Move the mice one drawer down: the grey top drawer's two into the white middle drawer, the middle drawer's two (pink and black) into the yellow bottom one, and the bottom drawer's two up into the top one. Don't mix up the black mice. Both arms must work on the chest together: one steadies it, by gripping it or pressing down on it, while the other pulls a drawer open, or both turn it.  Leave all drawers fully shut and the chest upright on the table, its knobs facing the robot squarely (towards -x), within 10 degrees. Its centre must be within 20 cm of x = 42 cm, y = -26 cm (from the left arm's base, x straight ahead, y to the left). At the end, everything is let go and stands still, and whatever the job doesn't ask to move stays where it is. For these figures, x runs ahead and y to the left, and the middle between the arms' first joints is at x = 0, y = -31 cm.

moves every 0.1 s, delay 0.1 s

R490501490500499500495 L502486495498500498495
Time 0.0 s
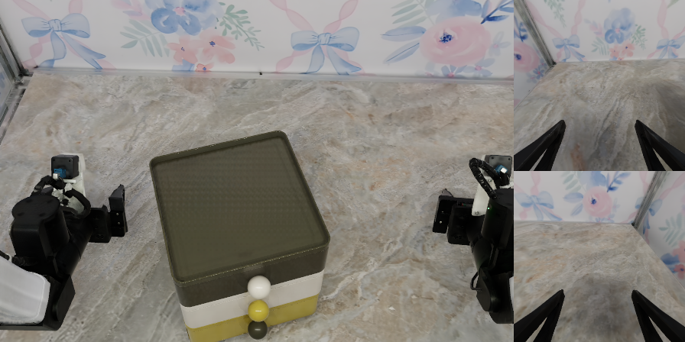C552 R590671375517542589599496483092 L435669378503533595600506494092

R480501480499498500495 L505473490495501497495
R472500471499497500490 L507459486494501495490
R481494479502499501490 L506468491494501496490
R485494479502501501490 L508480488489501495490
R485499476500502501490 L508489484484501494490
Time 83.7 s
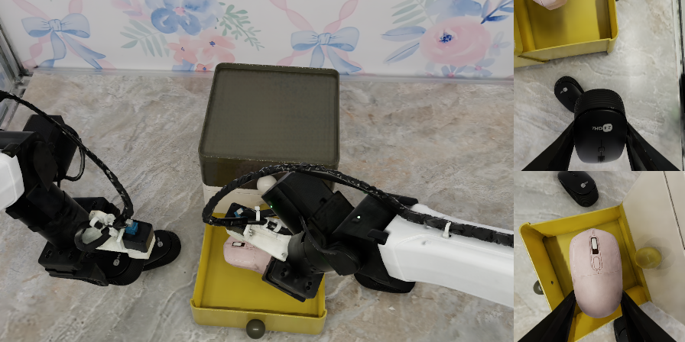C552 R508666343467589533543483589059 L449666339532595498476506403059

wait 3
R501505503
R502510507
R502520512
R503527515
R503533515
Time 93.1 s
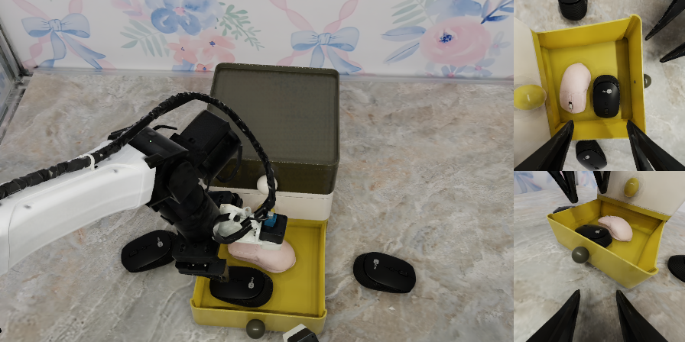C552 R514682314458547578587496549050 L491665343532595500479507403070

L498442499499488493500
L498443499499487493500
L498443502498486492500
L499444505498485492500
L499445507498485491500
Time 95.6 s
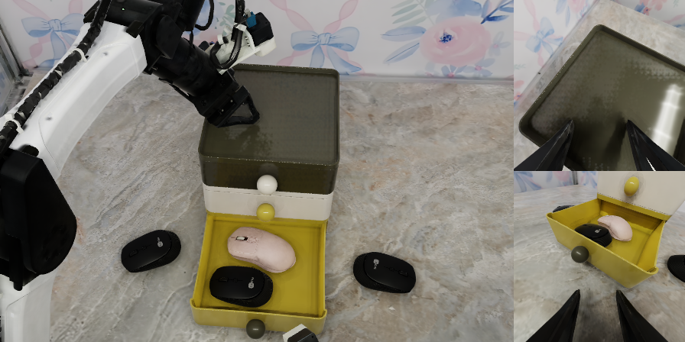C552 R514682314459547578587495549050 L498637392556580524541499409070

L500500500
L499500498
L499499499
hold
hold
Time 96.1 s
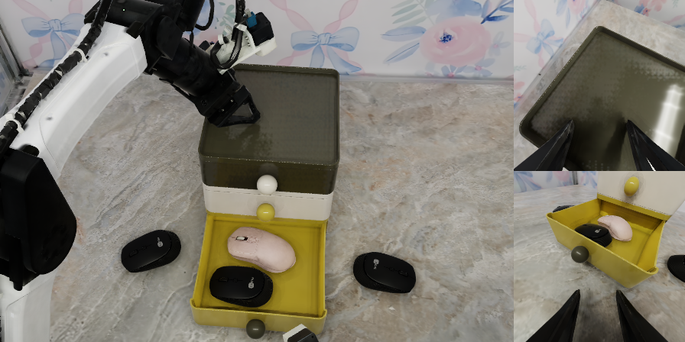C552 R514682314459547578587495549050 L498637392556579525541500409070

R500500514 L500503500
R501500528 L502507501
R501500541 L502506501
R501500543 L502506501
R500499541501496500500 L501506501
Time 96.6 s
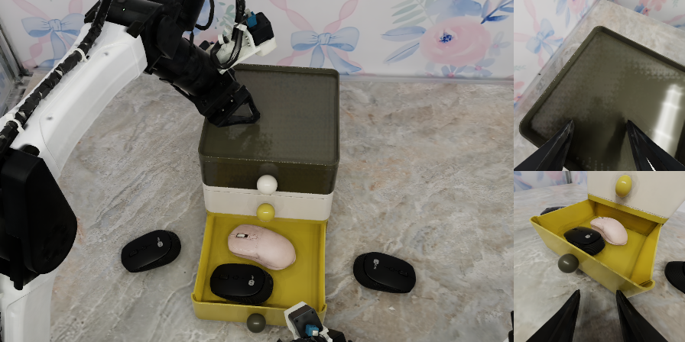C552 R515682323461548579589495546050 L498637392556579524541499409070

R499498540501495501500 L501506502
R498497540501495501500 L501506502
R495495542502495502500 L500506502
R492493530502495503500 L500506501
R492492530502495503500 L500506501
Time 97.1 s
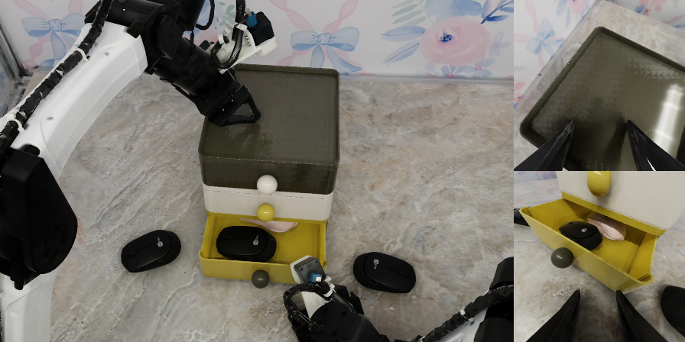C552 R518684340463550578589494546050 L498637393556579525541500409070

R493493533502495503500 L499506500
R494492542502496503500 L498506500
R495492533503497504500 L498506499
R495492531503496503500 L499505498
R495493533503496503500 L499505498
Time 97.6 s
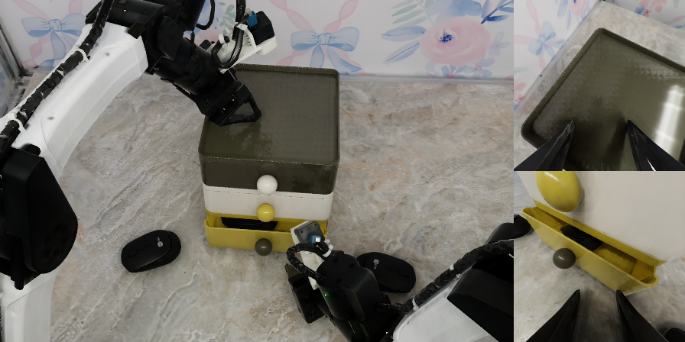C552 R518684353462551577588495547050 L498637393556579526541500409069

R495492528503497503500 L498505498
R496491518503498503500 L498505498
R496492506503497502500 L499505498
R496492505503498503500 L499505497
R496492490503500503500 L498505497
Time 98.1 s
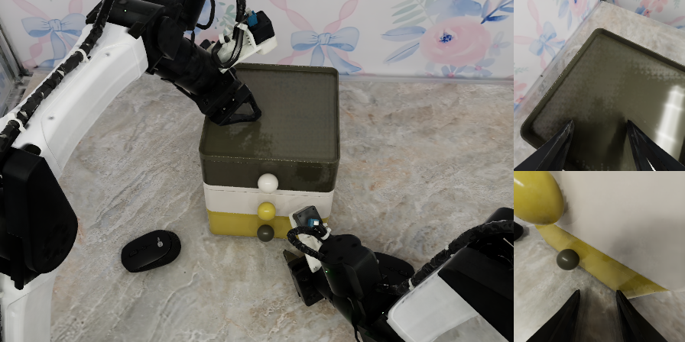C552 R518685359460551576587495549050 L498637394556578526541501409069

R496492476503501503500 L498505497
R498492473503502503500 L499505497
R497484478503510504500 L499505497
R496474490505519507500 L498505497
R491464498506525508500 L498505497
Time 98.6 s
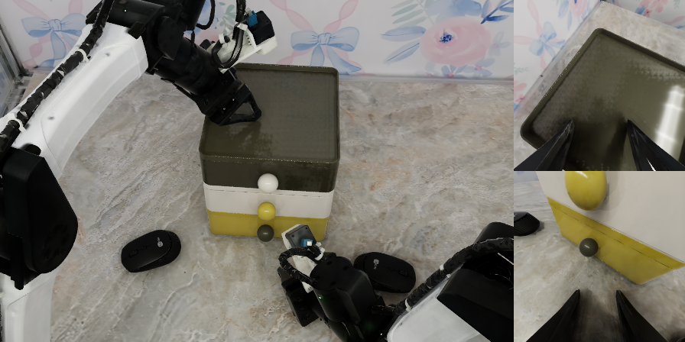C552 R515684351460550577587494549050 L498637394556578526541501409069

R488459503506528508500 L498505497
R498469507504524505500 L499505497
R504473507504524503500 L499505497
R507479504502522501500 L498505497
R503477504503521501500 L498505497
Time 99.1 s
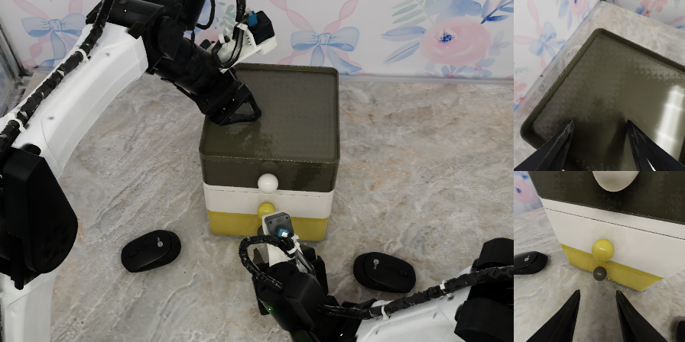C552 R506672352476541588596499527050 L498637394556578526541501409069

R502481501502516501500 L498505497
R507487502502514500500 L499505497
R510492502501513499500 L498505497
R507492502502512499500 L498505497
R504492502502510500500 L498505497
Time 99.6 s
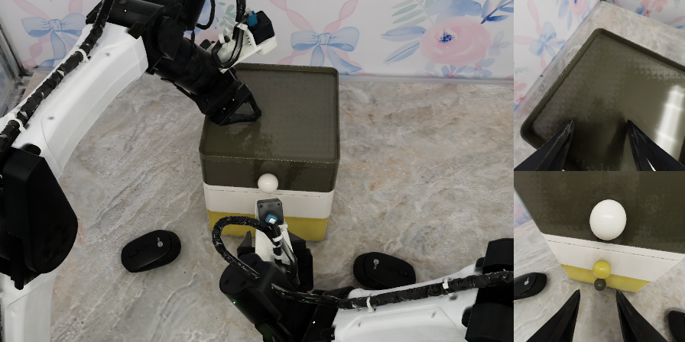C552 R504664354488538592599502512050 L498637394556578526541501409069

R504495501501509499500 L499505497
R505496501501509498500 L499505497
R504495501501508498500 L499505497
R503495500501508498500 L498505497
R505498499501507498500 L498505497
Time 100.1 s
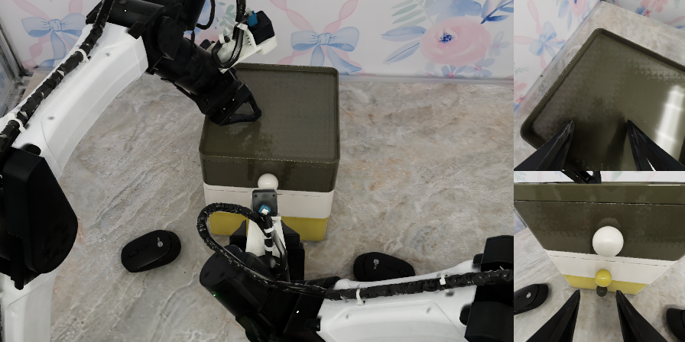C552 R503660355495537593600504504050 L498637394556578526541501409069

R506501499501505498500 L498505497
R507503498501504498500 L498505497
R507503499501503498500 L498505497
R506503498501503497500 L499505497
R506503498501503497500 L499505497
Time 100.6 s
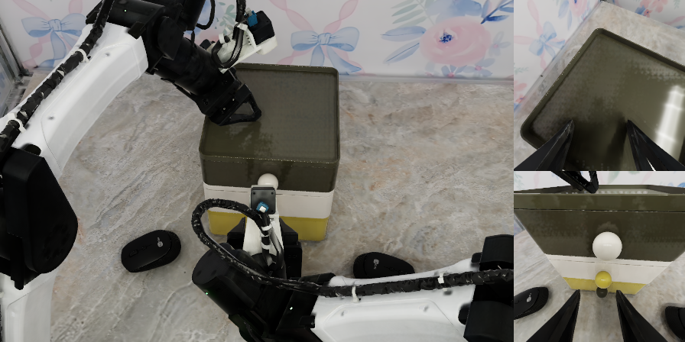C552 R502659355498536593600504501050 L498637394556578526541501409069

R505503498500502498500 L499505497
R503502499 L498505497
R502501500 L498505497
L498505497
L499505497
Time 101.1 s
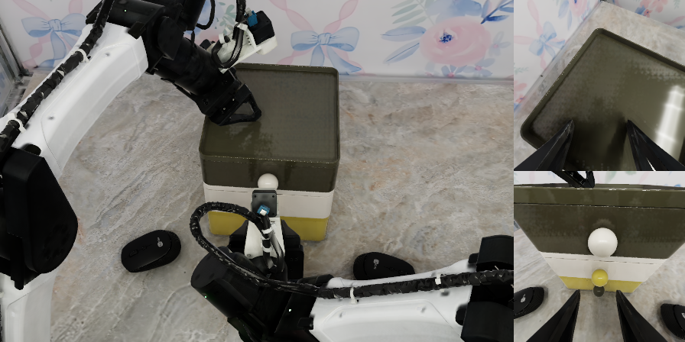C552 R504659355500536593600503499050 L498637394556578526541501409069

L498505497
L498505497
L498505497
L499505497
L499505497
R501500500 L498505497
L498505497
L498505497
L499505497
L499505497
L499505497
L498505497
L498505497
L498505497
L498505497
L498505497
L499505497
L499505497
L499505497
L498505497
R500501507 L498505497
R500504515501499500500 L498505497
R499507521 L498505497
R498510524 L498505497
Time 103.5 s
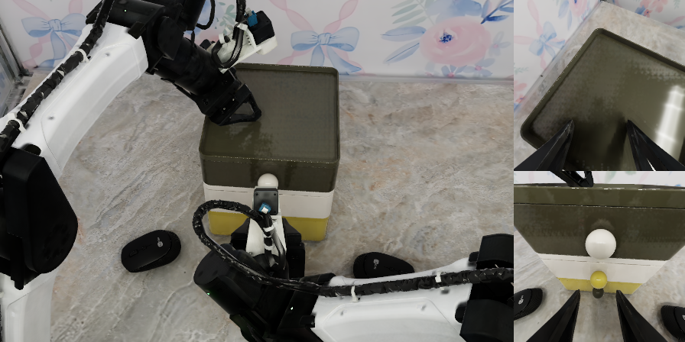C552 R504660357500536593600503499049 L498637394556578526541501409069

R496511518 L499505497
R494509511 L499505497
R493505506 L499505497
R493504503 L498505497
R495505503499499500495 L498505497
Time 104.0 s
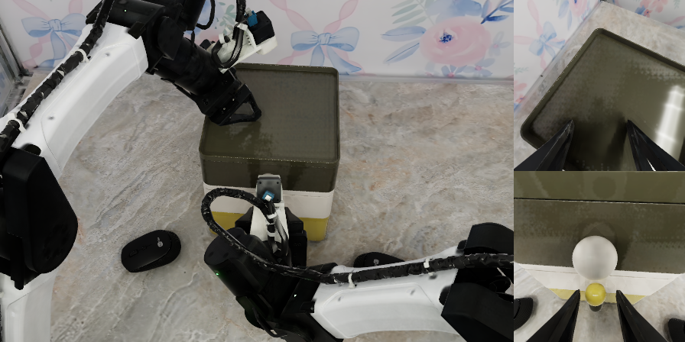C552 R505661362500535594600502499049 L498637394556578526541501409069

R496505503499499500495 L498505497
R496505503499499500490 L499505497
R496504503500499500490 L499505497
R496501502500500501490 L499505497
R497497501501500501490 L498505497
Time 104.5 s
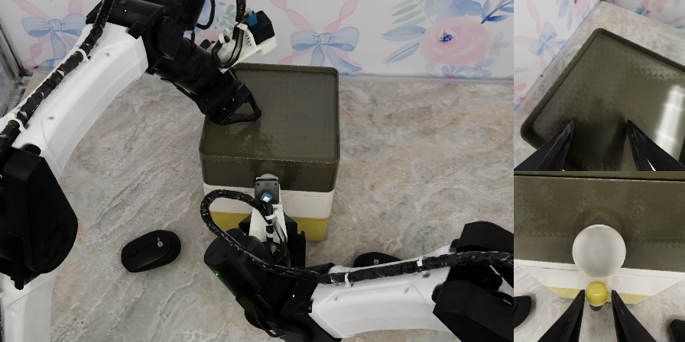C552 R505663362500536593600501500035 L498637394556578526541501409069

R498496501501500502490 L498505497
R499497501500500501490 L498505497
R499497500501500501495 L498505497
R499497500501500501495 L498505497
R499497488500500501495 L498505497
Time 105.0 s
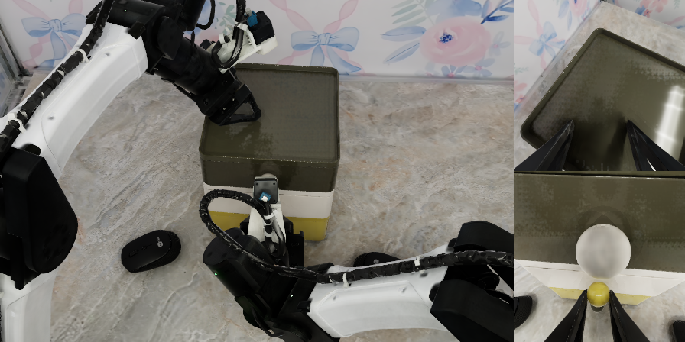C552 R504663362499536593600502500029 L498637394556578526541501409069

R498497475500500501505 L499505497
R499497463 L499505497
R500497451 L499505497
R501497455 L498504497
R502497454 L499504498
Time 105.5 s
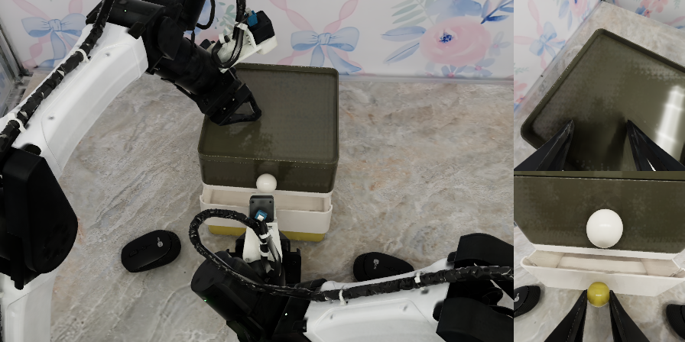C552 R503663354500536593600502499029 L498637394556578526541501409069

R502497453 L499504498
R502497457 L499504497
R503497456 L499504498
R502496454 L499504498
R503496459 L499504498
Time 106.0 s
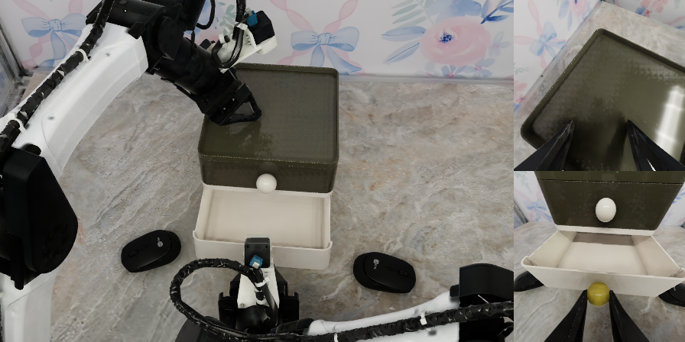C552 R501663338500535594600502499029 L498637394556578526541501409069

R504496464 L499503498
R504496469 L499503498
R504496475 L499503498
R504496480 L498503498
R504496483503502500500 L498504498
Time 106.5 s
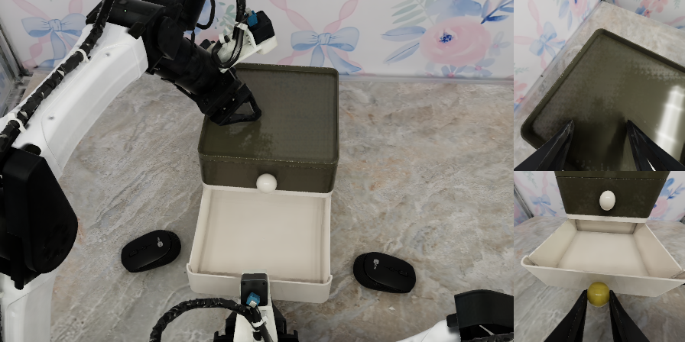C552 R500663326499538593600502501029 L498637394556578526541501409069

R505496485503502500500 L499503498
R505495489503502500500 L499503498
R506495494504501500500 L499503497
R506496497504501500522 L499503498
R505495497504501501522 L499503498
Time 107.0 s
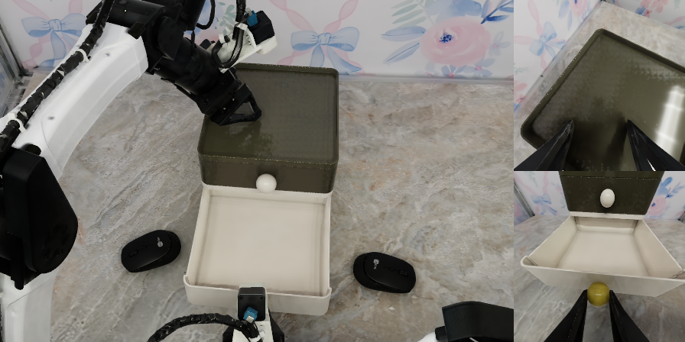C552 R500663322499538592600503500033 L498637394556578526541501409069

R506496498504501499513 L499503498
R507496499504501497500 L499503498
R507496500503500496500 L499503498
R506497500502500496500 L499503498
R504491487501499497500 L499503498
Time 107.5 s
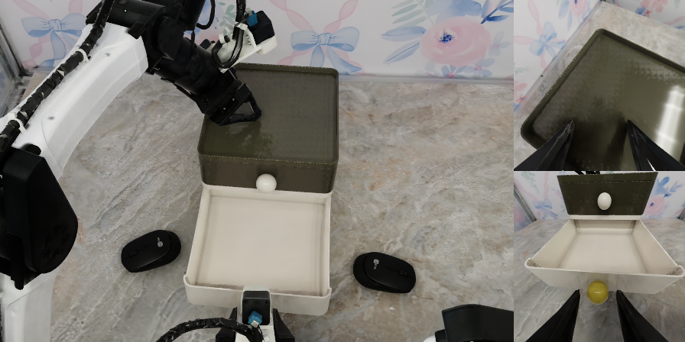C552 R500662322499536593600505499050 L498637394556578526541501409069

R504485474 L499503498
R502482469 L499503498
R506472495 L499503498
R512464525500502495500 L499503498
R513464543500503495500 L499503498
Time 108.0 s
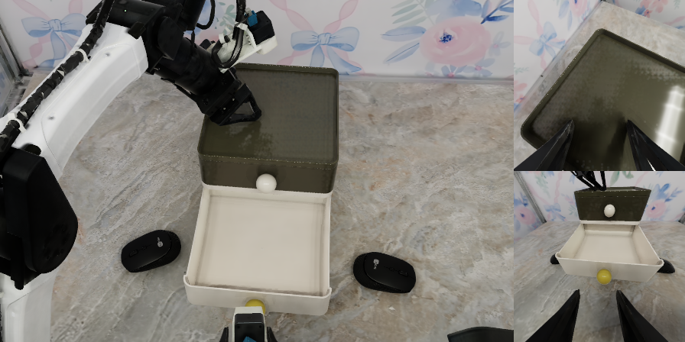C552 R498656314496535593600505502050 L498637394556578526541501409069

R509464547 L499503498
R503473543 L499503498
R499487529500497496500 L499503498
R496493529499496497500 L499503497
R496494534498497500500 L500503497
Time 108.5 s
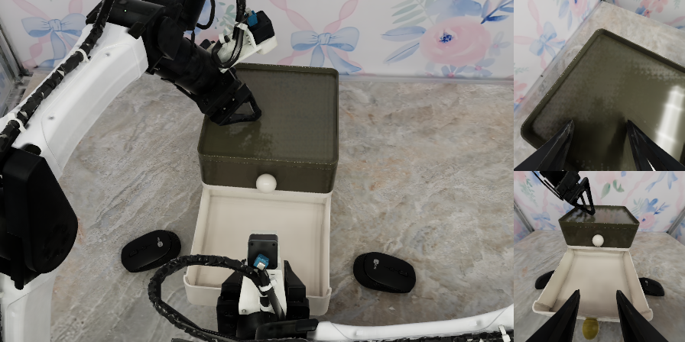C552 R503644331503534594600501497050 L498637394556578526541501409069

R497493539498497501500 L500503497
R496492533498497503500 L499503498
R493493527498495504500 L498503498
R491495522498494504500 L499503498
R492495521498494505500 L499503498
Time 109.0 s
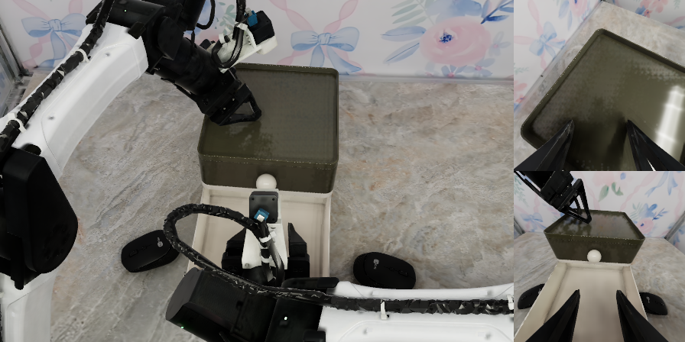C552 R505643344505534594600498495050 L498637394556578526541501409069

R494495520498495505500 L499503498
R494495516498495505500 L499503498
R493495512499495505500 L499503498
R494496511499495505500 L499503498
R494496511499495505500 L499503498
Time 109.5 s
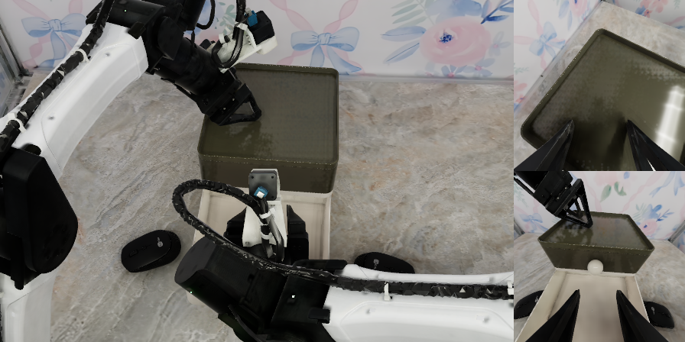C552 R505643350504535594600498496050 L498637394556578526541501409069

R495497511499496505500 L499503498
R495497511499496505500 L499503498
R495497508499496505500 L499503498
R494498505499496505500 L499503498
R494498503499496504500 L499503498
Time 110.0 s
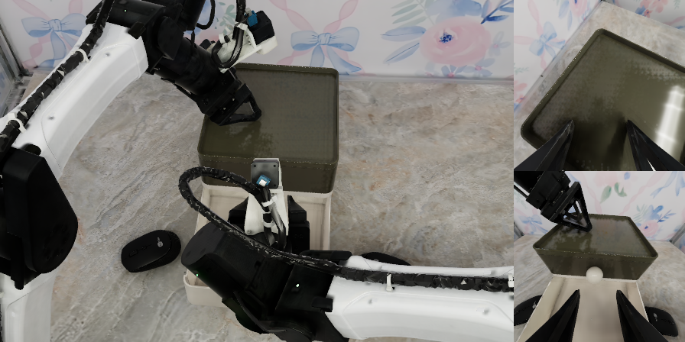C552 R505642354504535594600499496050 L498637394556578526541501409069

R494499502499496504500 L499503498
R494499502499496504500 L499503498
R494499502499496505500 L499503498
R495499502499497504500 L499503498
R497498501499498503500 L499503498
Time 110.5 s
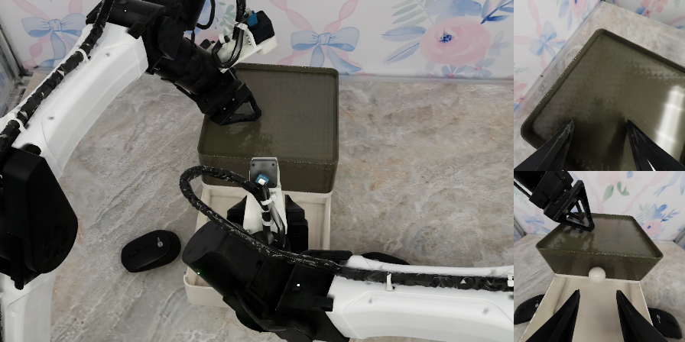C552 R504643354502535594600500498050 L498637394556578526541501409069

R498496501500498503500 L499503498
R500496500 L499503497
R501496500 L499503498
R501498500 L499503498
L499503498
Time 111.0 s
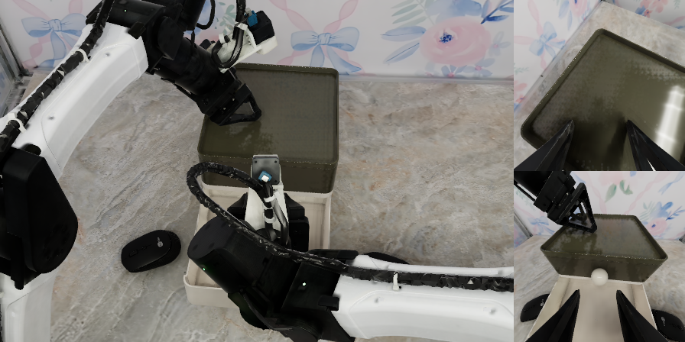C552 R504642354498536593600503501050 L498637394556578526541501409069

L500503497
L499503498
R500505508 L499503498
R500508516500501499500 L499503498
R499511523 L499503498
R497515525 L499503498
R493516518 L499503498
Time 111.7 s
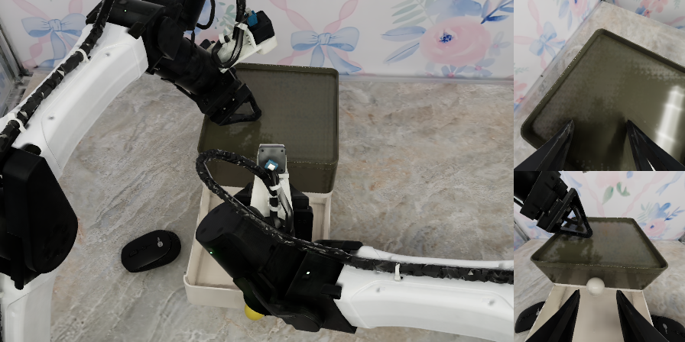C552 R505642359500535594600504498050 L498637394556578526541501409069

R492513511 L499503498
R492508505 L499503498
R493506503 L499503498
R494507503499499499495 L499503498
R495508502499500499495 L499503498
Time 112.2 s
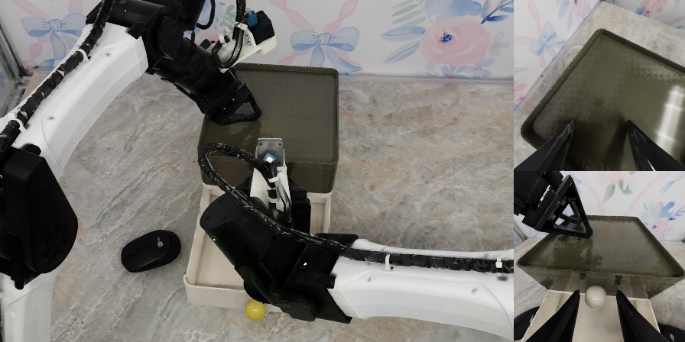C552 R505644363499535594600504499049 L498637394556578526541501409069

R496507502499500499490 L499503498
R497502501499500500490 L499503498
R497497501500500501490 L499503498
R498496501500500501490 L499503497
R500499500500500500490 L500503497
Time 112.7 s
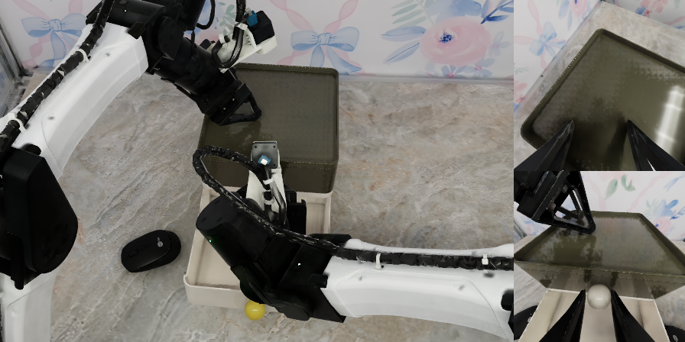C552 R504646363499536593600502500033 L498637394556578526541501409069

R500501500500500500490 L499503497
R499500499500500500490 L499503498
R499500499500500500495 L499503498
R499500499500500500495 L499503498
R499500487500500500495 L499503498
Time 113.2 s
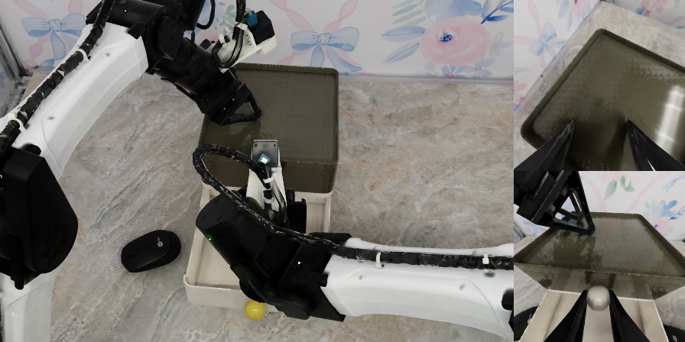C552 R504645363500536593600502499029 L498637394556578526541501409069

R499500475500500500505 L499503498
R499500462 L499503498
R500500451 L499503498
R501500455 L499503498
R502500454 L499503498
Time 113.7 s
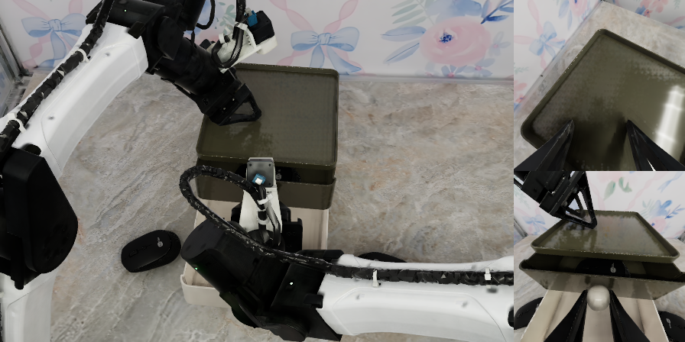C552 R502645354501535594600502498029 L498637394556578526541501409069

R502500452 L499503498
R503500456 L499503498
R503500455 L499503498
R504499455 L499503498
R504500459 L499503498
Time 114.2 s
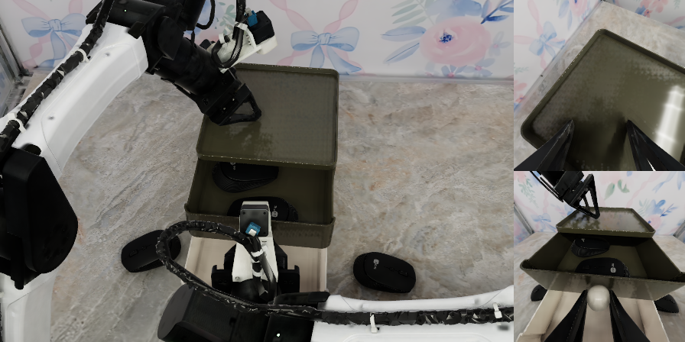C552 R501645339500534594600502499029 L498637394556578526541501409069

R505499464 L499503498
R505499470 L499503498
R506499476 L499503498
R506499481 L500503498
R506499484 L499503498
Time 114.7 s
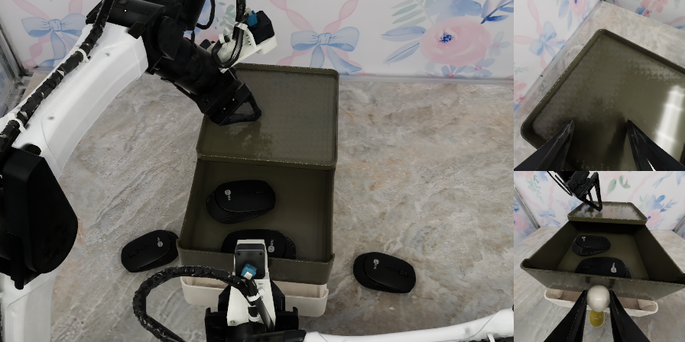C552 R499645326499537593600503500029 L498637394556578526541501409069

R506499486 L499503498
R507499490 L499503498
R507499495 L499503498
R506498495502501500522 L499503498
R506498495502501500522 L499503498
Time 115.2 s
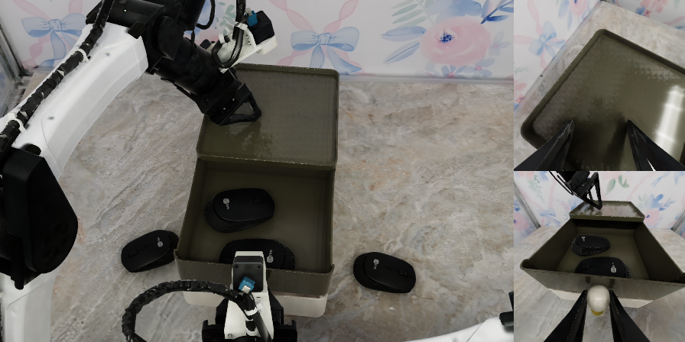C552 R499645323499537593600504499033 L498637394556578526541501409069

R506499496502500498513 L499503498
R507499499502500497500 L499504498
R506499500502500496500 L499503498
R505499500502500497500 L499503498
R504496494502500497500 L499503498
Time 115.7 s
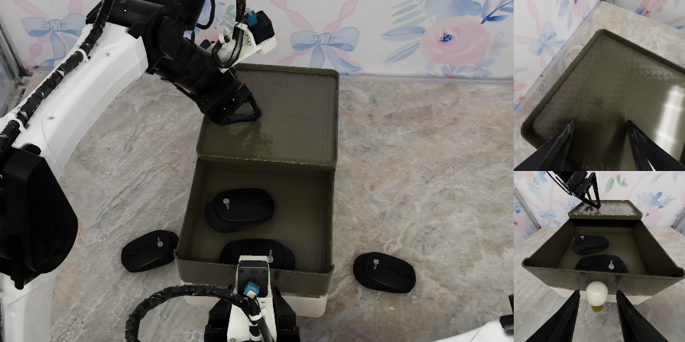C552 R500645322500537593600505498050 L498637394556578526541501409069

R503494490 L499503498
R501493488 L499503498
R500493489 L499503498
R502494492 L499503498
R502495493 L499503498
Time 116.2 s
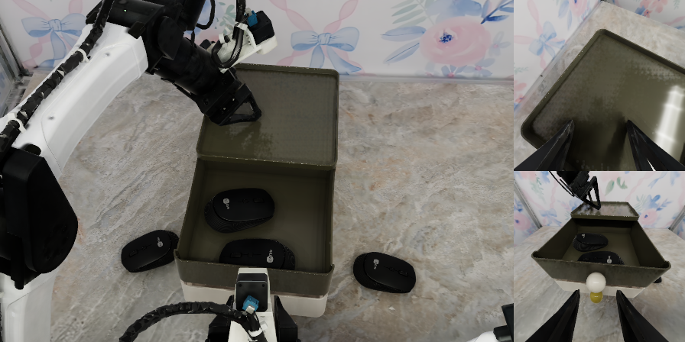C552 R500644317500536593600503499050 L498637394556578526541501409069

R502495493 L499503498
R501495493 L499503499
R501495494 L499503498
R501497497 L499503498
R501498500 L499504498
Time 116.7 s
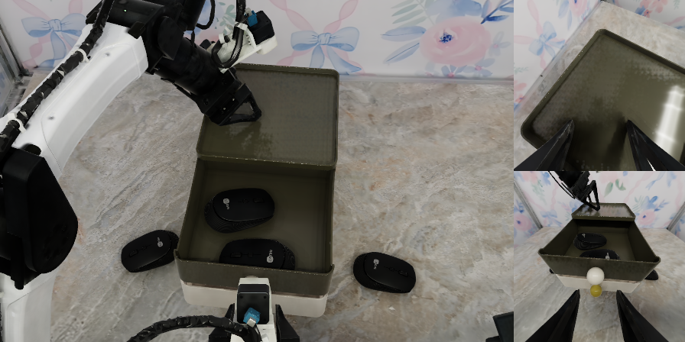C552 R500643314500536593600504499050 L498637394556578526541501409069

L499503499
L499504498
L499504498
L499503499
L499503499
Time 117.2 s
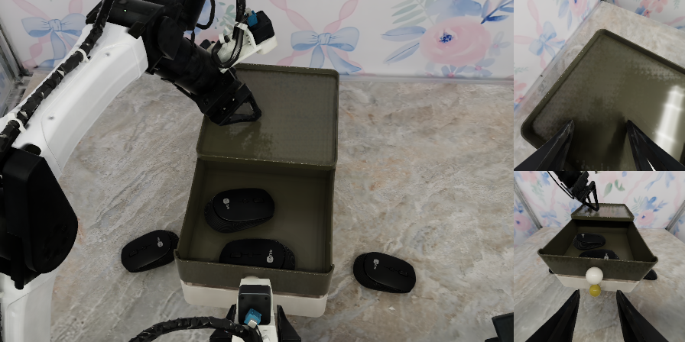C552 R501642314500536593600503498050 L498637394556578526541501409069

L499503499
L499503498
L499503498
L499503498
L499503498
L499503499
R500492500496494497518 L499503499
R501484501491489494518 L499503499
R502477502487484493510 L499503498
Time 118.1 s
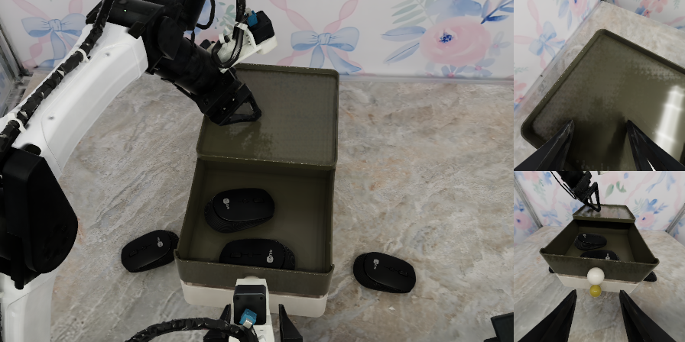C552 R500642314499536593600500501063 L498637394556578526541501409069

R504475503484482493500 L499503499
R502481504483479492500 L499503499
R499489503483477490500 L499503499
R497495504482475489500 L499503498
R495495504482474491500 L499503498
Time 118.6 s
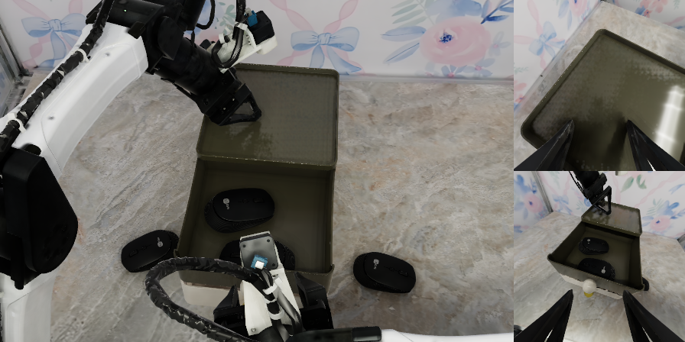C552 R503631318487551585598492520068 L498637394556578526541501409069

R495496504482473493500 L499503498
R495495503482472494500 L499503499
R494496503483471496500 L499504499
R492494503483471497500 L499503498
R491491504483470499500 L499503499
